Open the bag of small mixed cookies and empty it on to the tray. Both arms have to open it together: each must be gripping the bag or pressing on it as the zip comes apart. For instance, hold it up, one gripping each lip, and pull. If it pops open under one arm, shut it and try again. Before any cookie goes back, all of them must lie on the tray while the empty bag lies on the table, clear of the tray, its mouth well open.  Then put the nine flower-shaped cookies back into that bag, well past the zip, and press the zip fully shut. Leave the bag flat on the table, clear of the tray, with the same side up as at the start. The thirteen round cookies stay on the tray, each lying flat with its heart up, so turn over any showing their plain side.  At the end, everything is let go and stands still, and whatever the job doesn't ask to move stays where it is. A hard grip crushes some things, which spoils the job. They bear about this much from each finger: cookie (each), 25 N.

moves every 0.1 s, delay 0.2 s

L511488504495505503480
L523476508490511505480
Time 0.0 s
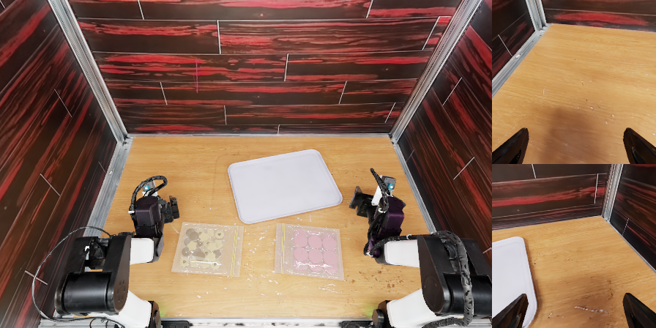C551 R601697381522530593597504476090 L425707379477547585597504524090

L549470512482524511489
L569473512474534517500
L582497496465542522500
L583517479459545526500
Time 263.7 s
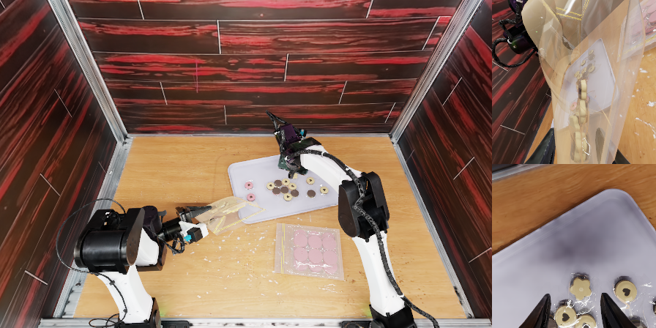C551 R544711418515585550594502467046 L474699361588509547524576440036

R499538497496498499500
R499535497496498500500
R498530497497498500500
R498526497497498500500
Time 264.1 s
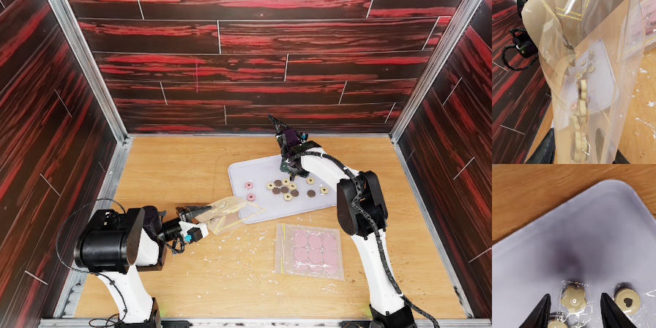C551 R546716418517586548594501466046 L474699361588509547524576440036

R498524497496497500495
R498522497496498499495
R498522496496498499494
R498522496496497499494
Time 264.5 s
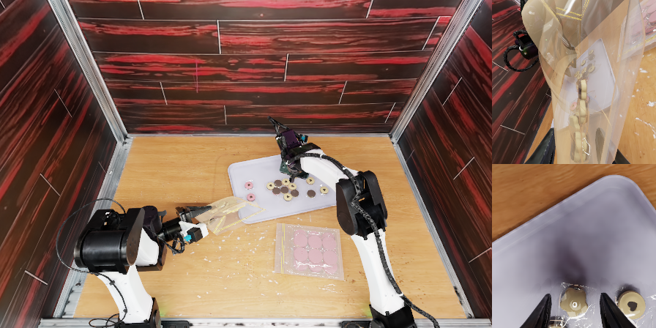C551 R546718419516586549594501466044 L474699361588509547524576440036

R499520497496498499494
R499514497497498500494
R499506498499499500494
R499500499500499500494
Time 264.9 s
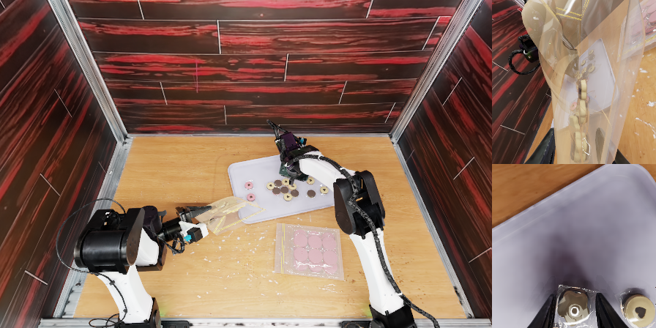C551 R546722418517587546595499467035 L474699361588509547524576440036

R500500499500500500494
R501500498499500500494
R501500498499500500494
R501500498499500500495
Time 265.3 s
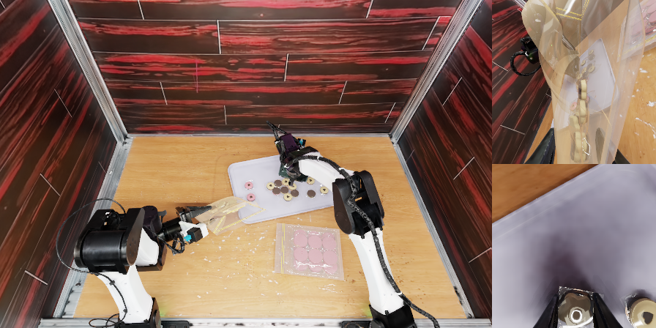C551 R546723418516587547595500468029 L474699361588509547524576440036

R501500498499500500507
R501500498
R501500498
R500500498
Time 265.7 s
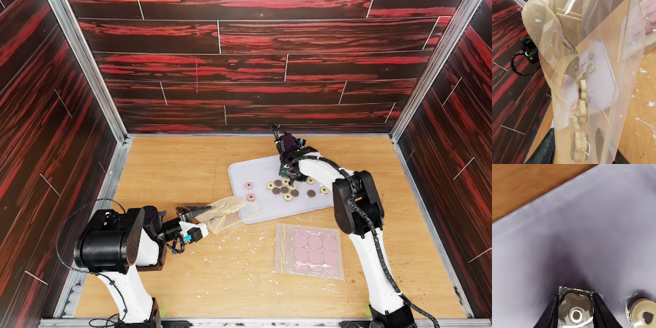C551 R546723418516587547595500468029 L474699361588509547524576440036

R500500498
R500500498
R501500498
R500500498
R500500498
R500500498
hold
R500488499
R500477499
R500466499
R499455502
R498444495504498501500
R496436487506496502500
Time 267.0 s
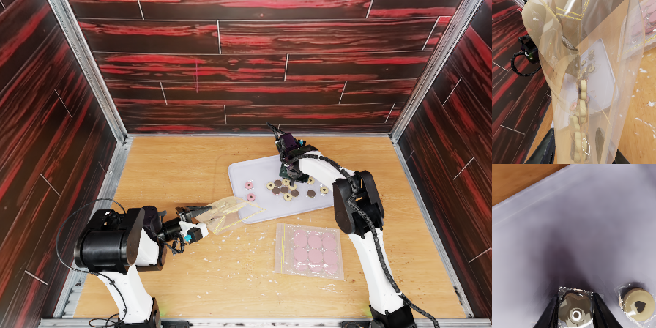C551 R546723415517590541595497469029 L474699361588509547524576440036

R495435456506491503500
R492438431505486504500
R488440413504481504500
R482436415505479506500
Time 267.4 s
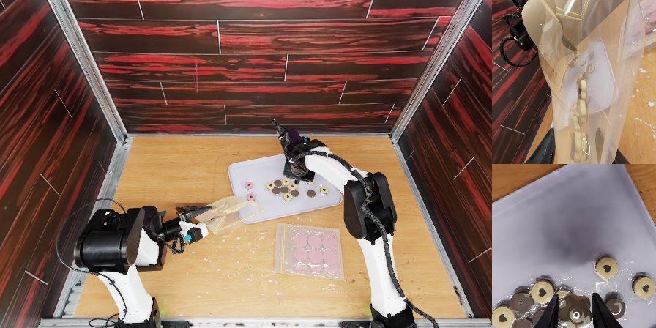C551 R548711404515591538596496473029 L474699361588509547524576440036

R477434418505478507500
R476436415503477507500
R456442420500473506500
R438448426497470505500
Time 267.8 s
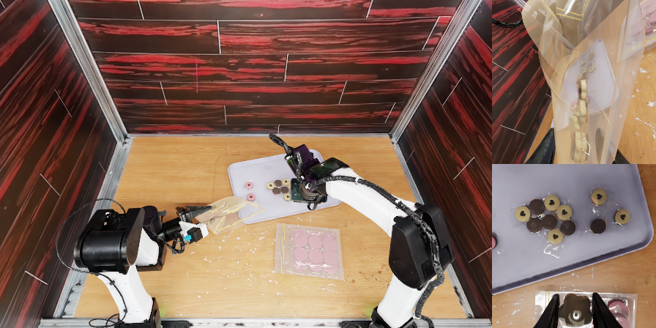C551 R544693372502592539600500495029 L474699361588509547524576440036

R413457447494468504500
R399461464494469504500
R408471481495474504500
R424481485495478502500
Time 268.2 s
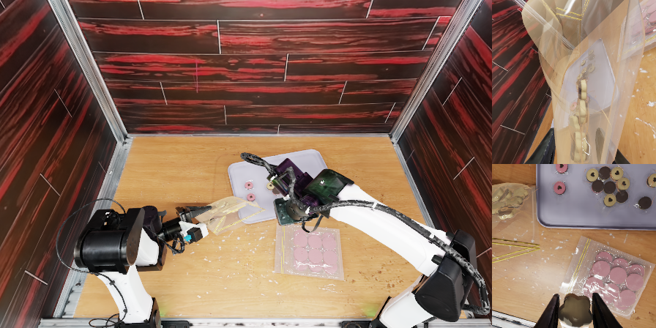C551 R526679350487593534597505524029 L474699361588509547524576440036

R459488491497487501500
R480489496500493501500
R495492499501497501500
R495491502502499502500
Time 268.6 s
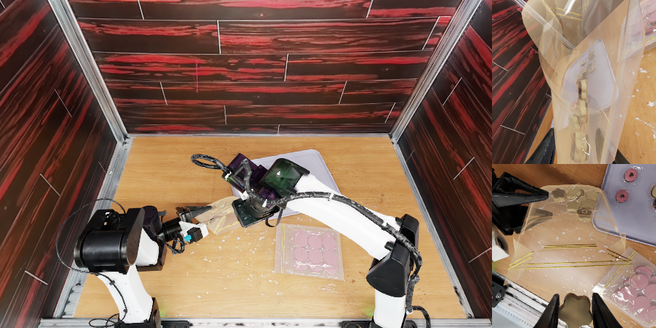C551 R499673345477595523588510547029 L474699361588509547524576440036

R492490504504499503500
R491490506504500504500
R491492506504500504500
R493495505503500503500
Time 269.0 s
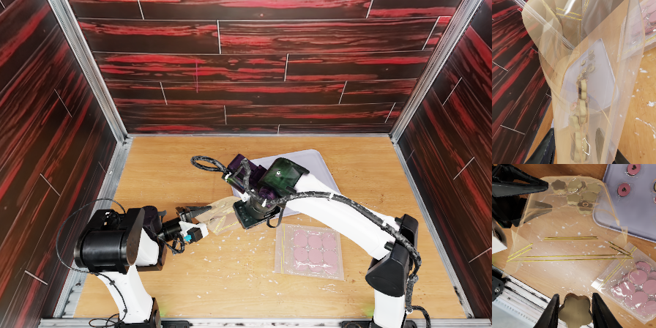C551 R500672343478595520587510548029 L474699361588509547524576440036

R494498504503500502500
R496498503
R498499502
R500500502
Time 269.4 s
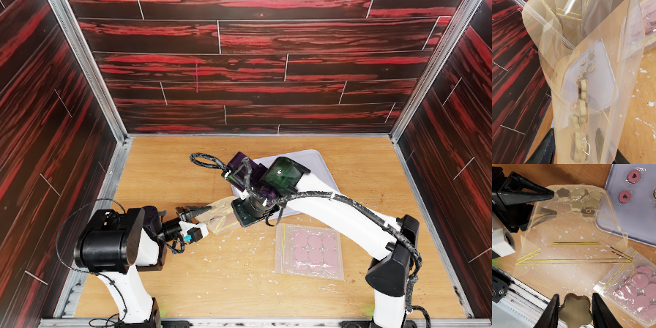C551 R498671344475594522587511549029 L474699361588509547524576440036

hold
hold
hold
hold
